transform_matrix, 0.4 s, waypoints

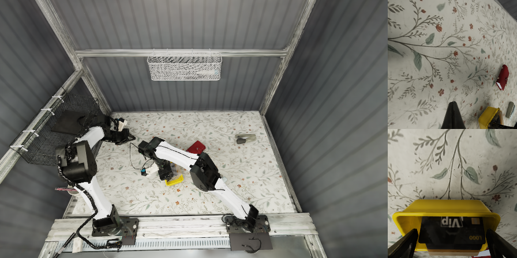R 255 82 60, 3 -11 -99, 95 31 -1, 84. L 450 296 99, 39 -56 -73, -2 -80 60, 0. Camera -124 -59 886, 63 -1 -78, -2 -100 -1
right matrix: -0.309 0.951 0.025 0.255 0.944 0.310 -0.114 0.082 -0.117 -0.012 -0.993 0.060; gripper: 0.084
left matrix: 0.922 -0.017 0.386 0.450 0.219 -0.801 -0.558 0.296 0.319 0.599 -0.735 0.099; gripper: 0.000

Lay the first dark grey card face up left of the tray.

right gripper: 0.079
left matrix: 0.922 -0.016 0.386 0.449 0.220 -0.800 -0.558 0.296 0.318 0.599 -0.735 0.099
